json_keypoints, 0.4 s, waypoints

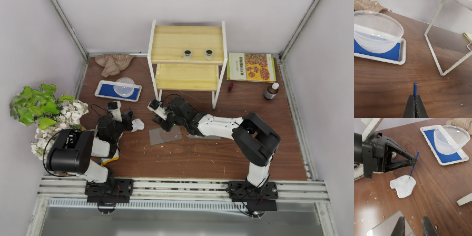R 286 113 106, 31 78 -54, 93 -37 -1, 23. L 332 245 63, 88 -32 -36, -19 -92 34, 2. Camera -146 -8 949, 46 3 -89, 2 -100 -2
{"right": {"points": [249.2, 19.1, 170.6, 266.2, 120.9, 105.8, 305.8, 105.1, 105.4]}, "left": {"points": [227.1, 283.4, 106.4, 330.0, 235.0, 66.4, 334.3, 255.5, 58.9]}}

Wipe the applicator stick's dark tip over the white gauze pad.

{"right": {"points": [249.3, 19.0, 170.6, 266.3, 120.8, 105.8, 305.7, 105.2, 105.5]}, "left": {"points": [240.5, 294.6, 106.8, 347.4, 255.6, 67.4, 350.1, 274.4, 61.0]}}
